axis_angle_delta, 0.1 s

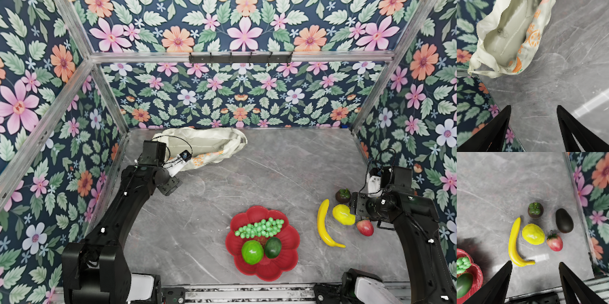R 226 -365 174, 44 -11 -89, -26 -97 0, 69. L 357 273 170, 55 -5 -84, -65 -65 -39, 70. Camera -115 69 882, 63 -1 -78, -2 -100 0

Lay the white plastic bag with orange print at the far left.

right position: 0.0 0.0 0.0; rotation: 0.05 -0.59 -0.81 0.1; gripper: 7.0
left position: 0.0 -0.1 0.1; rotation: 0.14 -0.96 -0.24 0.3; gripper: 7.0
